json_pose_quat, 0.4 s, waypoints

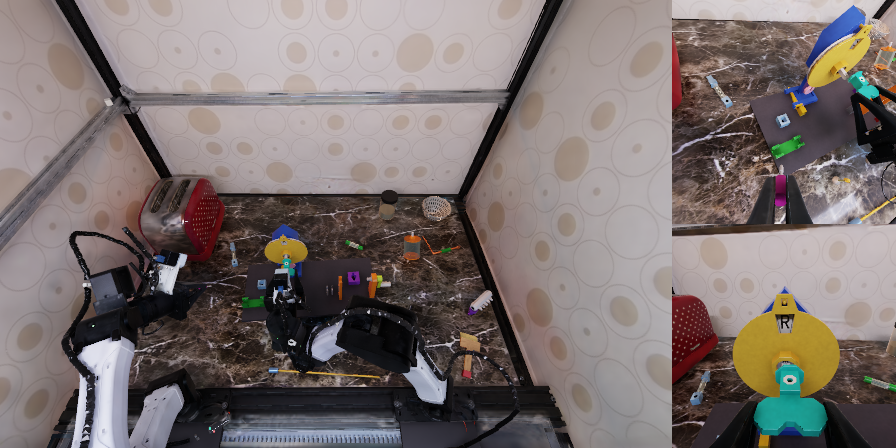R 286 74 165, 100 7 0, 7 -100 -2, 45. L 222 276 217, 68 -45 -58, -38 -89 24, 9. Camera -127 -56 885, 64 -1 -77, -1 -100 0
{"right": {"position": [0.286, 0.074, 0.165], "rotation": [0.031, -0.707, -0.017, -0.706], "gripper": 0.045}, "left": {"position": [0.222, 0.276, 0.217], "rotation": [0.196, 0.880, -0.125, 0.414], "gripper": 0.009}}

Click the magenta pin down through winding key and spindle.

{"right": {"position": [0.287, 0.078, 0.155], "rotation": [0.028, -0.713, -0.025, -0.700], "gripper": 0.033}, "left": {"position": [0.239, 0.301, 0.205], "rotation": [0.192, 0.796, -0.309, 0.484], "gripper": 0.000}}
